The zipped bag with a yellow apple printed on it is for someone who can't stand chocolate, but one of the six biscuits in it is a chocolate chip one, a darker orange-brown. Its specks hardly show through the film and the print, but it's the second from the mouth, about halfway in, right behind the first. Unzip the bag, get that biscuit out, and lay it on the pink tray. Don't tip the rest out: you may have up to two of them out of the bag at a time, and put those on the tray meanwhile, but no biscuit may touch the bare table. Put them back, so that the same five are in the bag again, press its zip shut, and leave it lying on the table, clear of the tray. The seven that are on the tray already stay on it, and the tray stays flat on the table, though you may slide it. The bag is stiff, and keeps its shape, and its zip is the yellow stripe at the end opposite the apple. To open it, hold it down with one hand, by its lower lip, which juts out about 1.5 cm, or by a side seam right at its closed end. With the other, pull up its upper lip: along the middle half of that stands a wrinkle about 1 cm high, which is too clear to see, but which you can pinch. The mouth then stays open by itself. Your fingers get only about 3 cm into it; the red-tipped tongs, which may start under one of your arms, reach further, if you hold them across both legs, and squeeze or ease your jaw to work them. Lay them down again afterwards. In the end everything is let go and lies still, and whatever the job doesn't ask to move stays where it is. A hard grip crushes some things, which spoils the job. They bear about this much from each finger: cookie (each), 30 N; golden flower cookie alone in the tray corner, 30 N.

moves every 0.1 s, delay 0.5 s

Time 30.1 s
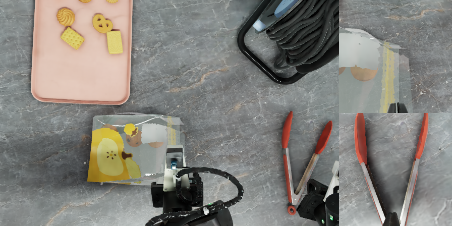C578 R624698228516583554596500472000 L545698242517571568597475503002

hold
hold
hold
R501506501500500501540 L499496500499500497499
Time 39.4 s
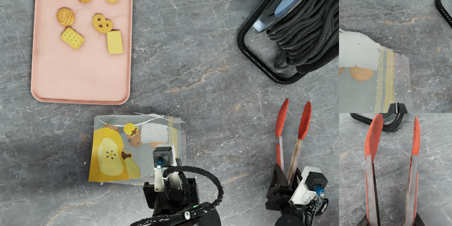C578 R610701238510552585599500488042 L543692242528569567591460503002

R471488507500460499500
R470483508501460501500
R470476509504460502500
R470473510506460503500
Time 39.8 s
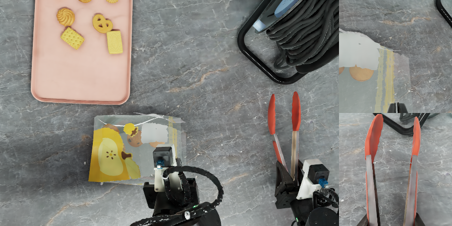C578 R610701240493557582599494512042 L543692242528569567591460503002

R472474508506460503500
R474477506505460502500
R476479504505460502500
R478481503504461502500
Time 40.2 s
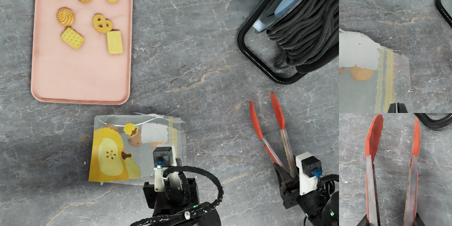C578 R609704241474565571592493539042 L543692242528569567591460503002

R480483501504462503500
R481484500503463503500
R482486497502464504500
R483487495501464504500
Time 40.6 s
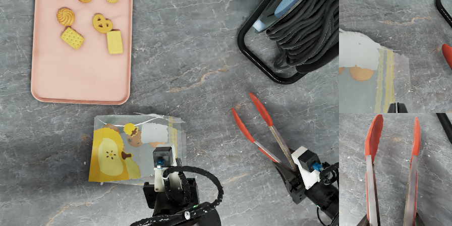C578 R606702243455568558576494565042 L543692242528569567591460503002

R484489494500465505500
R485490492498466505500
R485490491497467505500
R484491490497473506500
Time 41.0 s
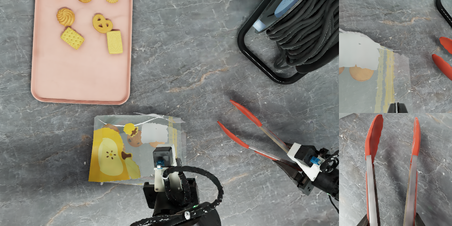C578 R605701245442570541552493585042 L543692242528569567591460503002

R482493489497480506500
R481495488497486507500
R480495491496488507500
R481496495496490506500
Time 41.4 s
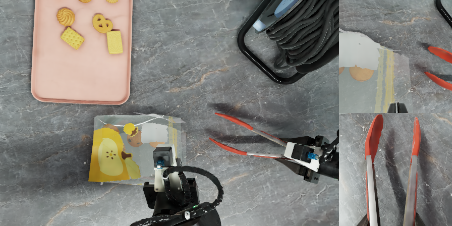C578 R604700247435573521523492597042 L543692242528569567591460503002

R484494497496493506500
R487493496496496506500
R490493495496498506500
R490493495496498506500
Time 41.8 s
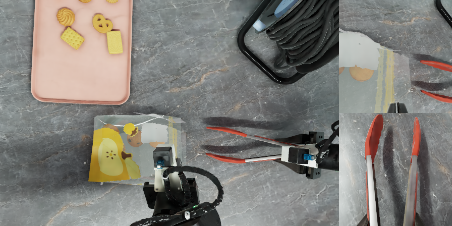C578 R602701246434574510507493599042 L543692242528569567591460503002

R490493495496498506500
R490493495496498506500
R491493496496499506500
R493494497497500505500
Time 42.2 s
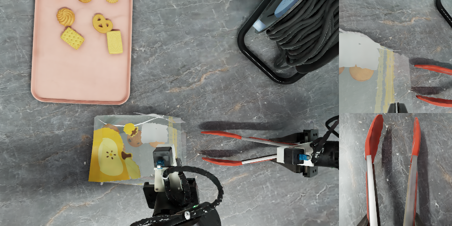C578 R600702246434574507502492600042 L543692242528569567591460503002

R495496498498500504500
R497498499
R498499500
hold
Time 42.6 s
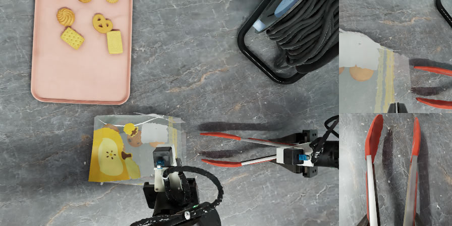C578 R599701245432573505501494600042 L543692242528569567591460503002

hold
hold
hold
R487500508501502501500
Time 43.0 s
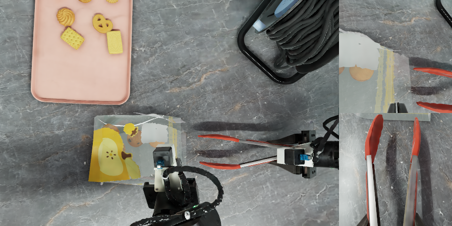C578 R598700245430571503501496600042 L543692242528569567591460503002

R474500515501504502500
R472500517501504502500
R469501517501505502500
R467502516500505501500
R463502514501505501500
R462502511501504500500
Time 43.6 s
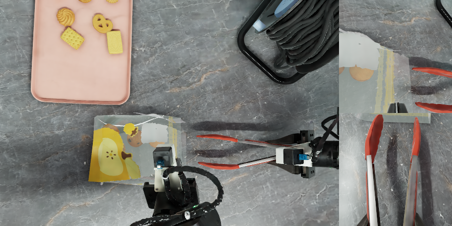C578 R594700245429571503500496600042 L543692242528569567591460503002

R464502513502505499500
R466504513502506498500
R467505514502506498500
R468503515503506498500
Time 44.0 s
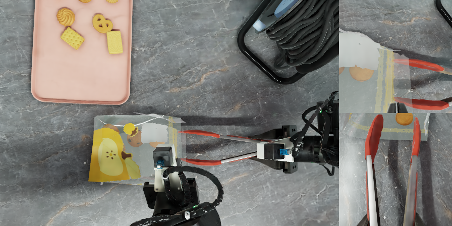C578 R582700247428569501499497600042 L543692242528569567591460503002

R478501517504506498500
R481499518505505498500
R483499518506505497500
R487500517506504497500
